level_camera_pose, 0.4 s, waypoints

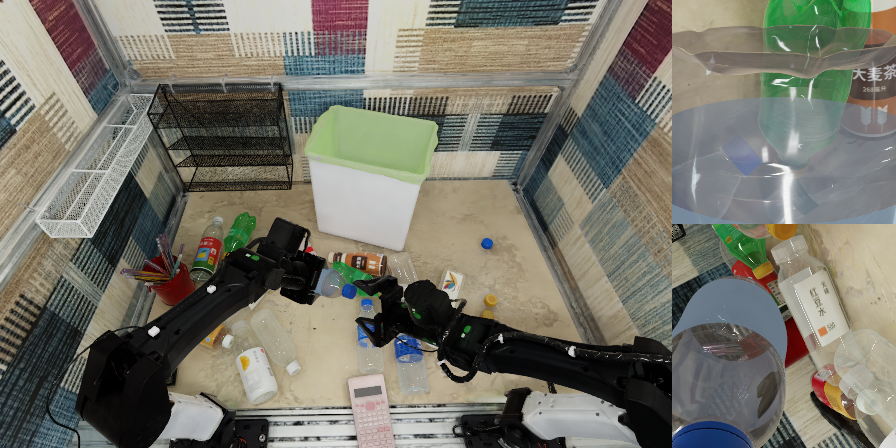R 41 699 346, -74 42 52, 7 82 -57, 87. L -47 707 406, 48 81 34, 32 -52 79, 54. Camera 868, -1 78 63, 100 2 0
R510675336426542552507582443087 L488677351548581534532448579054

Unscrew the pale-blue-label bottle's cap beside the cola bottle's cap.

R506671340424537553503584446088 L488677352548581534531448579047
